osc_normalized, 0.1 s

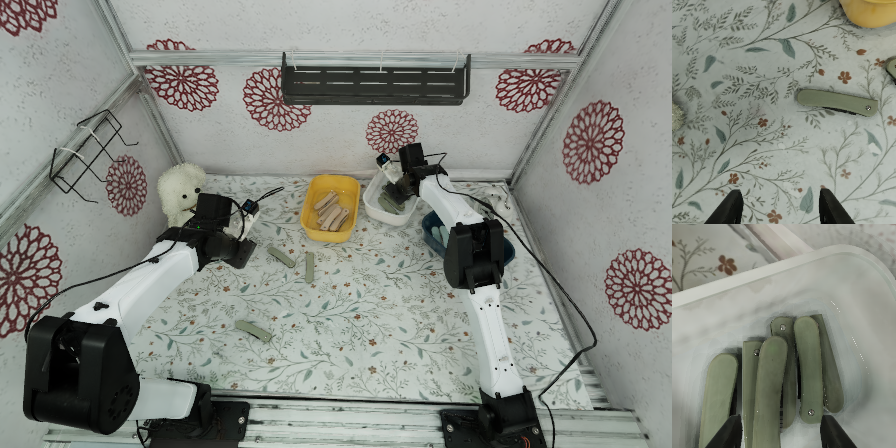R 633 -159 72, 61 11 -78, 57 -75 34, 48. L 355 261 136, 56 -6 -83, -41 -89 -21, 45. Camera -102 6 792, 63 3 -77, 3 -100 -1

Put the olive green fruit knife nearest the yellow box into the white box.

[-0.053, 0.059, 0.040, 0.016, 0.010, -0.033, -0.01, 0.001, 0.005, 0.000, 0.000, 0.000, 0.000, 0.04]
